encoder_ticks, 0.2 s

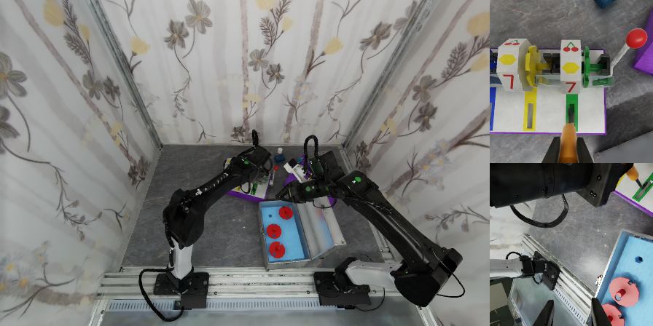R joints 32 72 79 -57 -32 27, 217 -62 296, 15 73 -67, 34 -67 -66, 32. L joints -41 110 97 -47 -11 -21, 388 22 179, 51 -15 -85, -30 -95 -1, 15. Camera -127 73 901, 63 -1 -77, -1 -100 1
2413,2863,2945,1395,1682,2360,32,1584,3297,3151,1513,1921,1806,15

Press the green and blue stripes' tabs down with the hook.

2413,2863,2945,1395,1682,2360,32,1583,3303,3152,1516,1926,1808,0
